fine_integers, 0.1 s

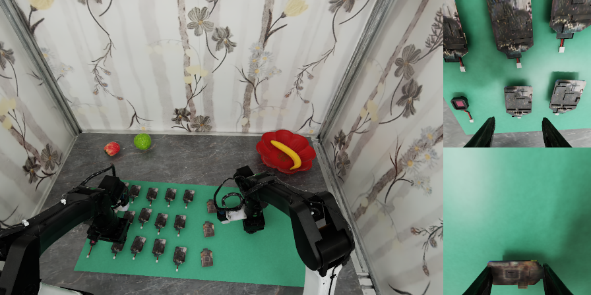R 302 -161 34, -3 -2 -100, 99 11 -3, 51. L 221 280 58, -1 1 -100, -14 -99 -1, 53. Camera -99 -41 874, 67 -1 -74, 3 -100 4
30151,-16072,3356,-20942,-23323,516,5139,22078,28018,5808,-31224,2124,186,5300

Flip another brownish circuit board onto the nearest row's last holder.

29913,-15492,7164,-22052,-21098,-1332,4042,21219,27410,8247,-32097,3108,-1924,8300
